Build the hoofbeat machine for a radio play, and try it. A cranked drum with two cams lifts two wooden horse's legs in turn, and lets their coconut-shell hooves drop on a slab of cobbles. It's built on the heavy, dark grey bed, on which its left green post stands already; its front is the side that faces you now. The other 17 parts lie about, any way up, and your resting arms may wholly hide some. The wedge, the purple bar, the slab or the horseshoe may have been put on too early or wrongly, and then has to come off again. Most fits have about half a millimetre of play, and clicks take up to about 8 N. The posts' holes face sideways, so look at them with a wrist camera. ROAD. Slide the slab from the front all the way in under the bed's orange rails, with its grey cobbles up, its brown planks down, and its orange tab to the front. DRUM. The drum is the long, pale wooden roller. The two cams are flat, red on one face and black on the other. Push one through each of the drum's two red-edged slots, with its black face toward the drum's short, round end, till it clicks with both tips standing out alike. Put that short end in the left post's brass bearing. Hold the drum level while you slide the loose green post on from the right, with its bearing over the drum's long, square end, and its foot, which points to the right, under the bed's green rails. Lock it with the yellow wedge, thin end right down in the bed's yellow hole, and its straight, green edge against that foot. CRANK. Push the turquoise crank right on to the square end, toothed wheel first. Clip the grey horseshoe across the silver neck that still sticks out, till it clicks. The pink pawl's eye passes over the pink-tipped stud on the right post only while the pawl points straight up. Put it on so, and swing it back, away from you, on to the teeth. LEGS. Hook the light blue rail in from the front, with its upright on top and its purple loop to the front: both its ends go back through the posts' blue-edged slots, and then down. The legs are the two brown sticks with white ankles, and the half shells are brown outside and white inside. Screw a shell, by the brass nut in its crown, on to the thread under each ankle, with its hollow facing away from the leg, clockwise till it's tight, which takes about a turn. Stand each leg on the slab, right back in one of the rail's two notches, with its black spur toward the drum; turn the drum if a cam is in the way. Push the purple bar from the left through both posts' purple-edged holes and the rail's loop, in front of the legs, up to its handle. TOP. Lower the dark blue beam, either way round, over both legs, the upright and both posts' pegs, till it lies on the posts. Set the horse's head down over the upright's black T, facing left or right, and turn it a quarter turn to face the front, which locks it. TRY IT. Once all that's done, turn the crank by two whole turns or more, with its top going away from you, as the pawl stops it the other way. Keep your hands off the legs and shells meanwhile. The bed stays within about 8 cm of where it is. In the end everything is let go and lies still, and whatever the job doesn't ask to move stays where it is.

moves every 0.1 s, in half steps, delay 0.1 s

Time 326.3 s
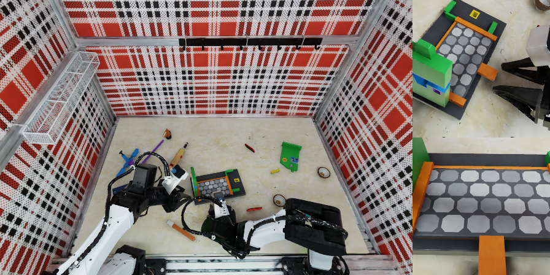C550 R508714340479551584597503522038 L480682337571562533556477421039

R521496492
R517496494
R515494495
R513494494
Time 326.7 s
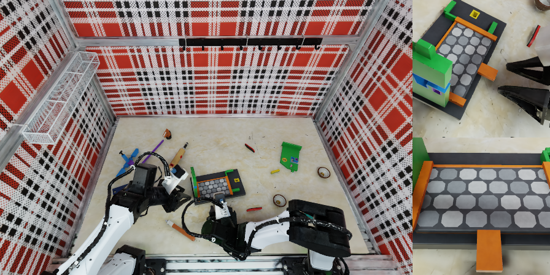C550 R510714339481551584598503521038 L480682337571562533556477421039

R510492494
R505494496
R501496498
hold
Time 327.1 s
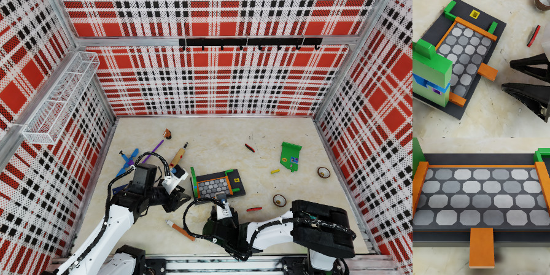C550 R511713339481551584598503520038 L480682337571562533556477421039

hold
hold
hold
R530492515496506495540
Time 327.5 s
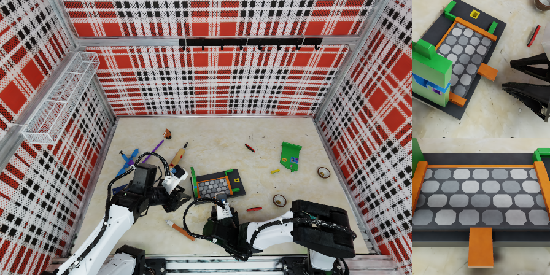C550 R511713338481551584598503520038 L480682337571562533556477421039

R563484530489512491540
R604478552482520487532
R633480566474524485512
R642490569469522486507
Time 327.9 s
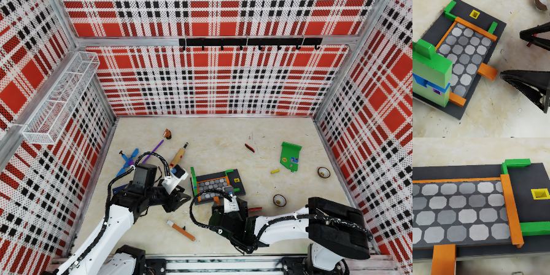C550 R524707346492554584600502508089 L480682337571562533556477421039

R643500565467518485500
R635506563467514490500
R630508562467512492500
R627508565469510498500
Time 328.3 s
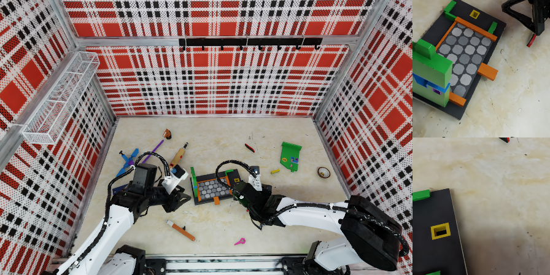C550 R551704359509564576599499489089 L480682337571562533556477421039

R623506567471508502500
R619504574475508506500
R612496582481506512500
R601490589488506516500
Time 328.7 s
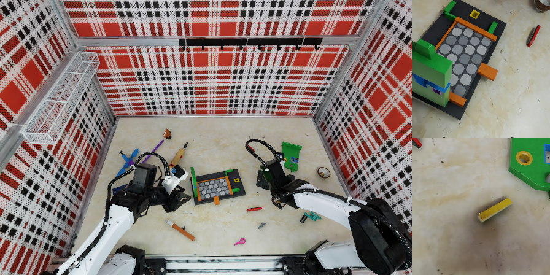C550 R577705368521573565596497473089 L480682337571562533556477421039

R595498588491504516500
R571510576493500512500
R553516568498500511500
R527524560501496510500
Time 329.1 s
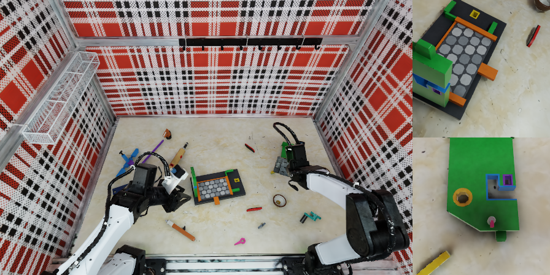C550 R593706376524577559593499463089 L480682337571562533556477421039

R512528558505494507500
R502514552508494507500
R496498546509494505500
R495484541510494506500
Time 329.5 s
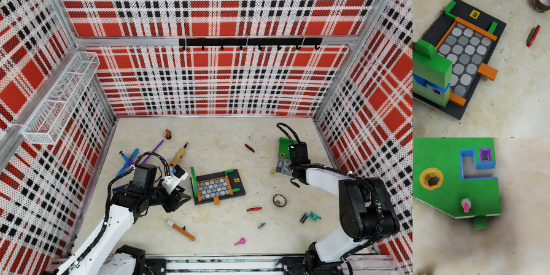C550 R597712379524580555593499462089 L480682337571562533556477421039

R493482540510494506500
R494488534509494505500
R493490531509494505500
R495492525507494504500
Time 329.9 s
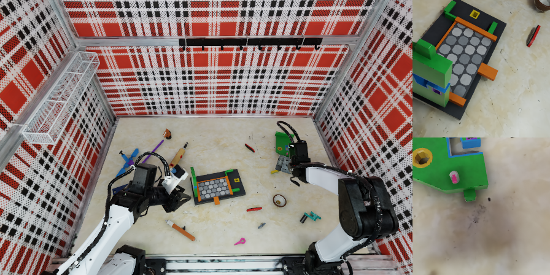C550 R596711382523579557593500463089 L480682337571562533556477421039

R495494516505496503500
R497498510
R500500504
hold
